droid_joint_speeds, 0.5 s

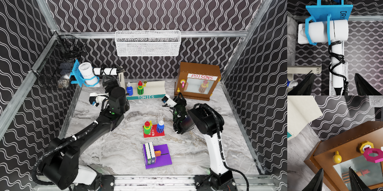R joints 24 132 53 80 34 -65, 508 -176 89, 99 -16 1, -8 -42 91, 45. L joints -30 81 55 27 -60 -90, 407 242 331, 86 51 0, 0 0 100, 74. Camera -122 51 888, 62 1 -78, 0 -100 -1

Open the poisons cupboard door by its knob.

[-0.07, 0.06, 0.18, -0.11, -0.08, 0.01, 0.52, 0.00, 0.00, 0.00, 0.00, 0.00, 0.00, 0.20]
